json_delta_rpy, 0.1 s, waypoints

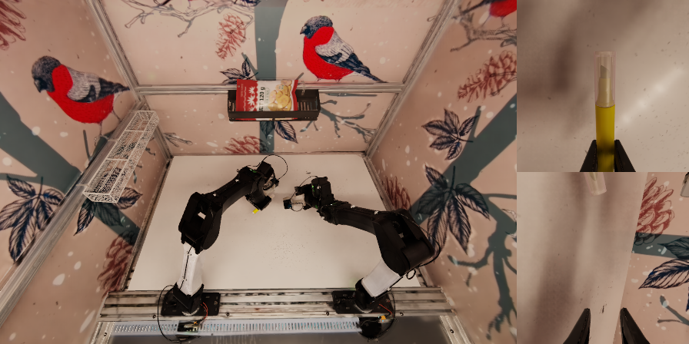R 418 -116 100, 74 38 -56, 52 19 83, 27. L 359 51 74, 10 -14 -98, -72 -69 2, 14. Camera -118 64 881, 64 0 -77, -1 -100 0

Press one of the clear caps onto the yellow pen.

{"right": {"position": {"x": -29.0, "y": -64.6, "z": -30.1}, "rotation": {"roll": -11.1, "pitch": 20.1, "yaw": -6.5}}, "left": {"position": {"x": -3.2, "y": 18.9, "z": 4.1}, "rotation": {"roll": 2.7, "pitch": -1.6, "yaw": 21.0}, "grip": 0.00}}
